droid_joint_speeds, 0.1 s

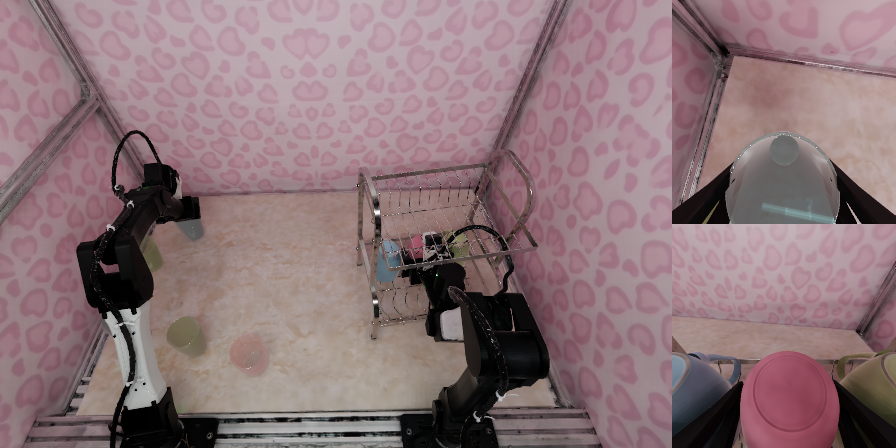R joints -2 93 21 62 -9 -3, 407 -293 122, 98 12 -18, 13 -99 3, 85. L joints 9 132 115 -39 0 -1, 579 398 97, 55 10 -83, 17 -98 0, 78. Camera -132 -77 875, 64 1 -76, -1 -100 -2

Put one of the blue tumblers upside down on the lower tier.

[-0.05, -0.47, -0.11, -0.47, -0.05, -0.06, 0.08, 0.00, 0.02, 0.15, -0.21, 0.02, -0.02, 0.59]
